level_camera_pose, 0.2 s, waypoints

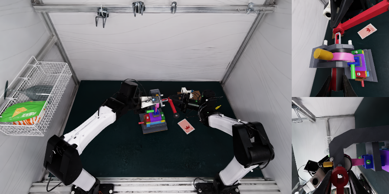R 143 640 514, -95 4 31, 2 100 -8, 28. L 20 629 487, 63 59 51, 14 56 -82, 22. Camera 877, 1 77 64, 100 -1 0
R536660379405504531502600492028 L505657372563559551514556418022

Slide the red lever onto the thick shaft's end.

R536660379405503531501600493014 L506658372562559551515555418010
